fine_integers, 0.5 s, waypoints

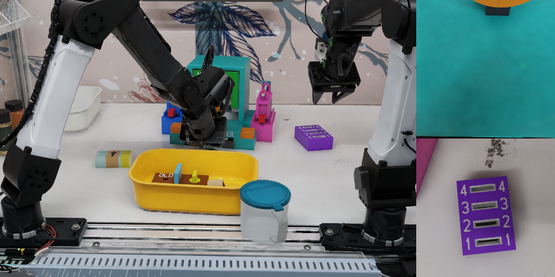R 362 -268 140, 53 5 -85, 10 -100 0, 43. L 373 -1 21, 70 -13 -70, -16 -99 1, 36. Camera -704 -27 467, 93 2 -37, 3 -100 0
36222,-26817,14038,-29932,-1502,-8552,4267,37340,-62,2064,28233,-2245,11749,3589

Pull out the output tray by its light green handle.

36227,-26815,14044,-29929,-1502,-8561,4160,37458,-239,2207,28198,-2469,11841,3578
